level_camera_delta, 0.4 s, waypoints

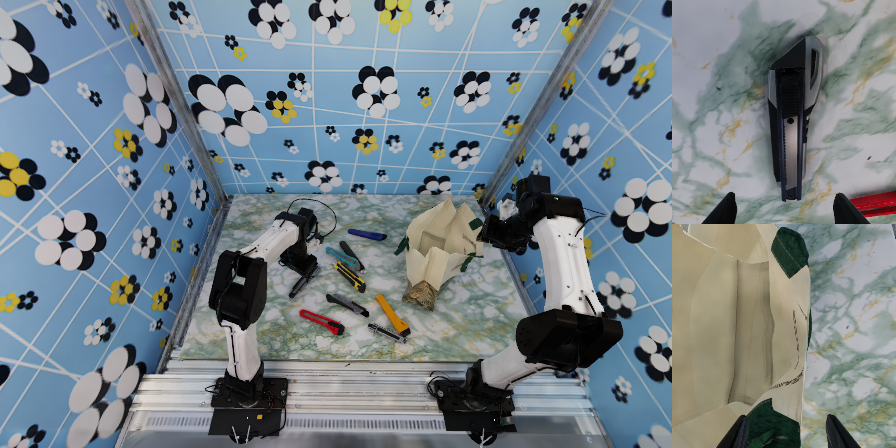R 430 627 457, -4 93 36, 94 17 -31, 45. L -117 810 462, -1 100 -1, 81 0 -58, 56. Camera 885, 0 77 64, 100 0 0

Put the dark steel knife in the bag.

R509550519500503500499 L502566502501500500499
